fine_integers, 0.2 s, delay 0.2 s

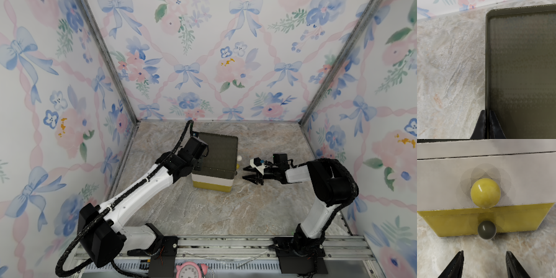R 320 -115 57, 18 92 -34, 98 -20 -4, 47. L 307 150 223, 68 -3 -73, -15 -98 -10, 5. Camera -112 85 859, 64 -1 -77, 0 -100 1
31972,-11530,5686,-16399,-13055,-11147,4733,30657,15000,22325,-28789,2707,-11336,458

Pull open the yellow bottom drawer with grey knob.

32711,-10239,3455,-15519,-12627,-11911,4843,30645,15001,22325,-28797,2701,-11328,0
